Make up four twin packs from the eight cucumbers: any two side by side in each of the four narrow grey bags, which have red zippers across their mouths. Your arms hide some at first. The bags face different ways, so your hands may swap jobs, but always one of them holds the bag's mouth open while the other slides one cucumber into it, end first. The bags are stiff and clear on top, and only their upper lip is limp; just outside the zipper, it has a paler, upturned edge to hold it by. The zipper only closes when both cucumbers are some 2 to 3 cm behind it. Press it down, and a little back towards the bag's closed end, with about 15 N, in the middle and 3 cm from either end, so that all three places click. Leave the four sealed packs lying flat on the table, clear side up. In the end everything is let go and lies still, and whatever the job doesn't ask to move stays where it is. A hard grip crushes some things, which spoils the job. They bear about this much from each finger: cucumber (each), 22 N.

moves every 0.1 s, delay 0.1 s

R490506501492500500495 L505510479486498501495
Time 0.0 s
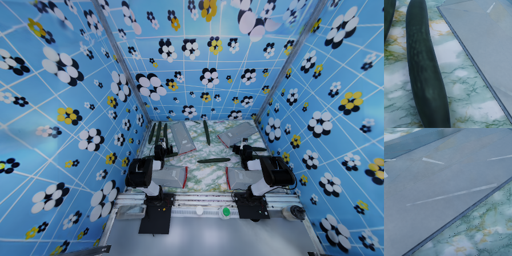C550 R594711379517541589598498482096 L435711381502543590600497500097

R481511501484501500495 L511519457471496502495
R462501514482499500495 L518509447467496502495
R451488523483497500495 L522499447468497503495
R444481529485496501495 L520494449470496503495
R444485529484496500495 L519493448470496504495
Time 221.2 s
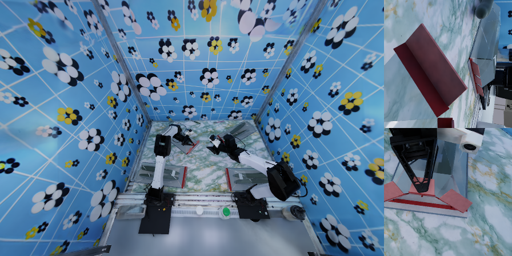C550 R534688368434554552554486583056 L495709380587537468530408477001

R611534425467475465500 L501496500
R615529418464474466500 L501497500
R620523414462473467500 L501497500
R624516410461472468500 L500498501
R626510410460472469500
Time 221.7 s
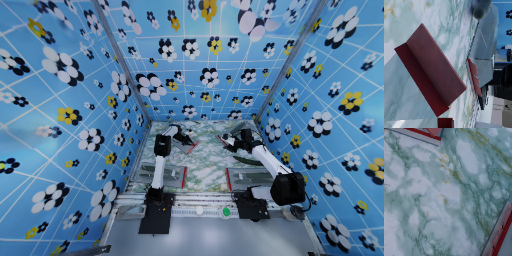C550 R565683366450574546540473588056 L495709379588535468529407478001

R627508410458473471500
R615510418459479477500
R600510425461485483500
R561516428463487492500
R517525431464488502500
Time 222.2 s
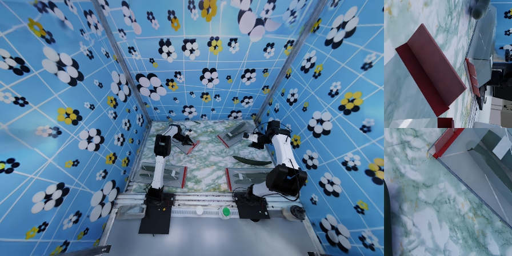C550 R607676363478589539528467590056 L495708379588535468529407478001

R482533434465488509500
R478532441467492511500
R480530447469494512500
R481529450470496512500
R481526452472497512500
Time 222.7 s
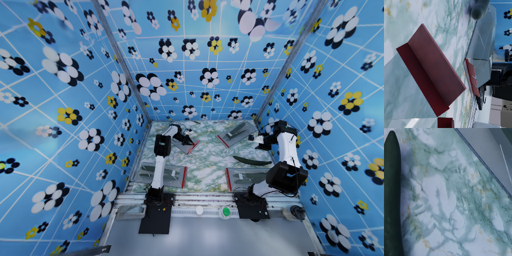C550 R606680358475593527521477595056 L495708379588535468529407478001

R482518455476499510500
R483508461481500509500
R485502467484500508500
R487500472487500507500
R488500476488500506500
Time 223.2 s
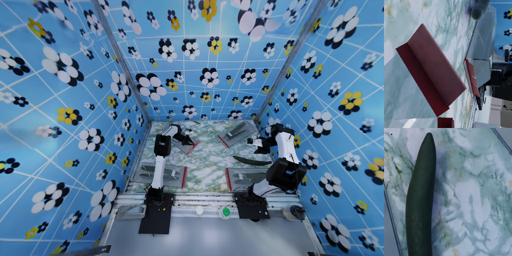C550 R603684352471594517520489597056 L495708379588535468529407478001

R490500480490501505500
R492499485492501504500
R495499489495501503500
R497499493497501502500
R498499497
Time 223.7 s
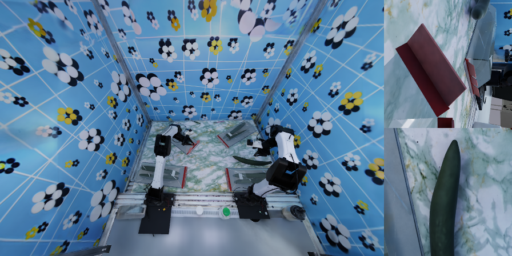C550 R601684348467594509520497598056 L495708380588535468529407478001

hold
hold
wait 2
R509516507505499499500
R517532513509498497500
R523551513509497497500
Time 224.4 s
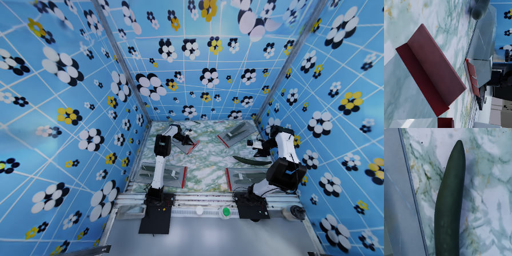C550 R603688347467594509522499598056 L495709380588535468529407478001

R525558514510496497500
R525561512508496498500
R523561509507497499500
R516549509506498499500
R510537509506498499500
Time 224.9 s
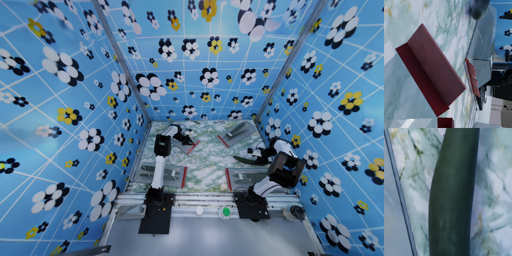C550 R609712345465593509523500597056 L495709380588535468529407478001

R505527511506498499500
R503525511505498499500
R500525506503498500500
R497526502501498501500
R496517501501498501495
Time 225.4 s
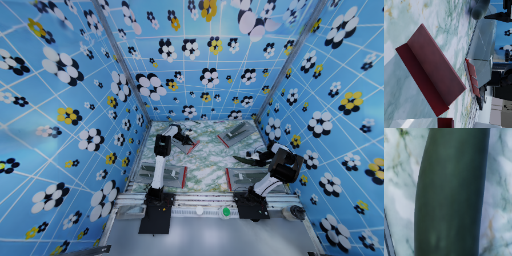C550 R610723345464593509522500597055 L495709380588535468529407478001

R498510504502498500495
R500503506503498500495
R499502504503498500495
R499502503502498500495
R498502503502498500495
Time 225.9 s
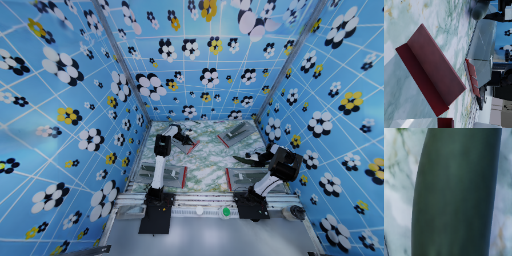C550 R610724345464593510522499597047 L495709380588535468529407478001

R499502502501498500495
R499502501501499500495
R499501501500499500495
R499501500500499500495
R499500499499500501495
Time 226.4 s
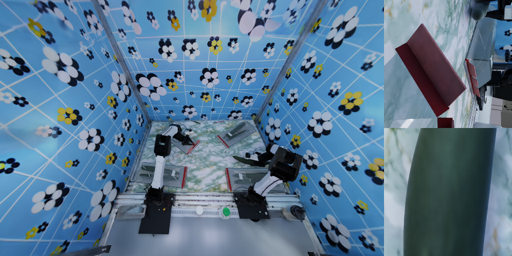C550 R610725346464593511521497598039 L495709380588535468529407478001

R499500499499500501495
R499500499499500500495
R495486493497500502507
R491473487494500504500
R491456487494500504500
